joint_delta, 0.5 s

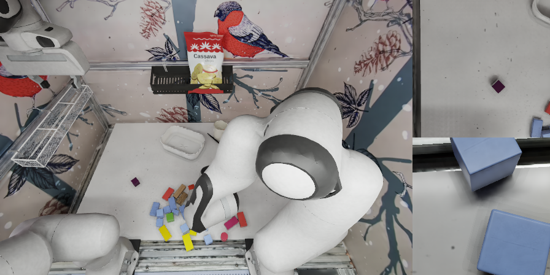R joints 21 8 38 -170 34 169 -107, 145 -70 47, -21 2 -98, 5 100 0, 45. L joints 2 -34 4 -116 2 80 52, 339 353 578, -3 0 -100, -1 -100 0, 77. Camera -120 -58 881, 65 0 -76, -1 -100 0

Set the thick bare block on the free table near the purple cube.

R517550469506463545514503 L500500500500500500500501
